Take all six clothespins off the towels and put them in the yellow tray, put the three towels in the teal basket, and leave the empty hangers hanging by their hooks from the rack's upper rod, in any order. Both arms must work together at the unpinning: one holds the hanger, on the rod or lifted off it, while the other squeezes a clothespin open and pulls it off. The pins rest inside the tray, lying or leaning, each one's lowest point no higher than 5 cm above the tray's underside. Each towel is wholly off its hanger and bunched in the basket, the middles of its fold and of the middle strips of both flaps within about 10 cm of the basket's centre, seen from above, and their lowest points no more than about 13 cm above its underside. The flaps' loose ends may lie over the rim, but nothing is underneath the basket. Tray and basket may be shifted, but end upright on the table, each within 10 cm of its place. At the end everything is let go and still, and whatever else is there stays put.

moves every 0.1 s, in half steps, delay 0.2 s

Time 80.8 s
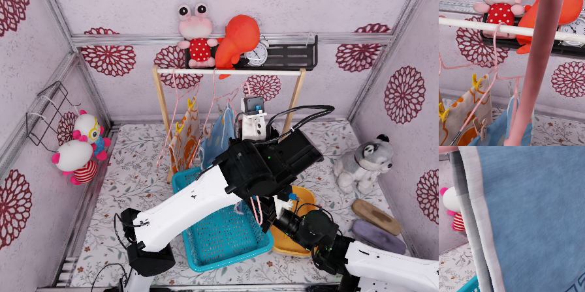C550 R517656339423495563563511577031 L512608360478517596597499522004

R496492502
R498488501504504503500
R498488501504504503500
R496488500
R496488500
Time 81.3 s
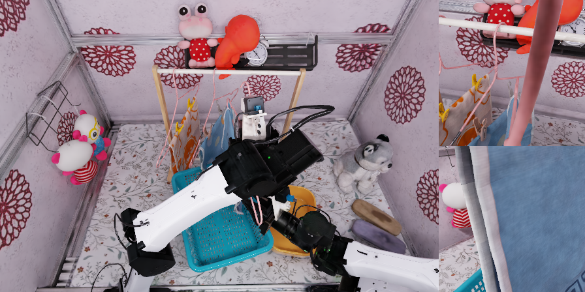C550 R516658339423497564563510577031 L512608360478517596597499522004

R498486501
R498484501
R500484500
R498486501
R498490501
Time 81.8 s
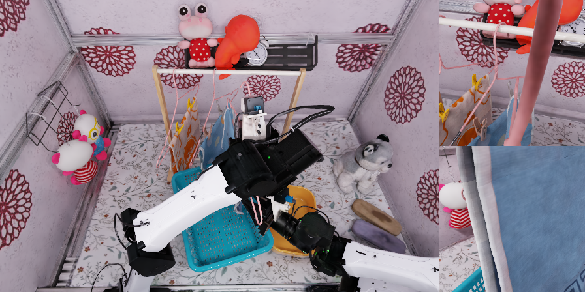C550 R516658339424496565565510576031 L512608360478517596597499522004

R499494498
hold
hold
hold
R500502504
